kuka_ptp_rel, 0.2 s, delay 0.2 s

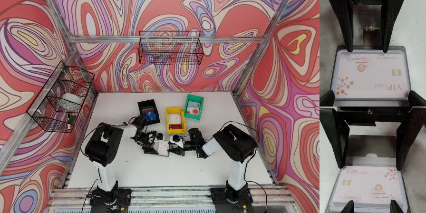R joints 31 112 32 45 -47 -27, 259 -4 21, 12 92 -38, 99 -13 1, 43. L joints -23 107 54 -24 46 72, 265 68 20, -12 -72 -68, -99 15 2, 84. Camera -130 61 878, 64 -1 -77, -1 -100 0

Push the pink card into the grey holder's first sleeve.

R: PTP_REL {A1 0.05, A2 -2.00, A3 0.59, A4 -2.88, A5 0.20, A6 -0.22}
R: GRIP(44.0)
L: PTP_REL {A1 0.31, A2 -0.29, A3 -0.28, A4 -0.35, A5 -0.51, A6 -0.21}
L: GRIP(78.7)
